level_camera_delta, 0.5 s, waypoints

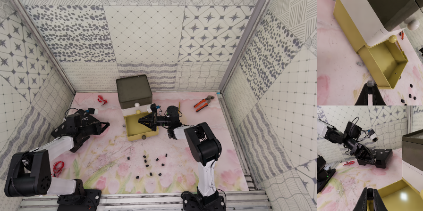R -90 731 452, -100 2 3, 4 23 97, 11. L -291 785 457, 64 47 60, 74 -58 -34, 9. Camera 908, 1 79 61, 100 -1 0

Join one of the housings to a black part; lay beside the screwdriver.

R491484517522492506489 L609482511568566492491
